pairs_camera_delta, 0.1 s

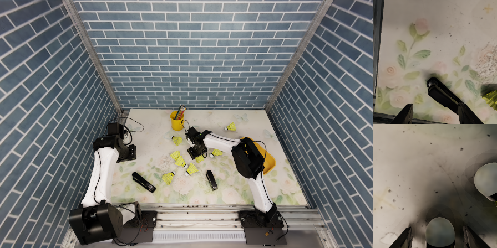R 59 193 972, -11 50 86, 84 -42 35, 56. L -289 164 767, -5 39 92, 99 -13 11, 52. Camera 883, 0 -64 -77

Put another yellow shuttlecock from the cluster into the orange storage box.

R: position x=+2 y=+1 z=+2 rotation rx=-0.1 ry=+0.1 rz=+0.3 grip=+1 | L: position x=+0 y=+0 z=+0 rotation rx=+0.0 ry=+0.0 rz=+0.1 grip=+1
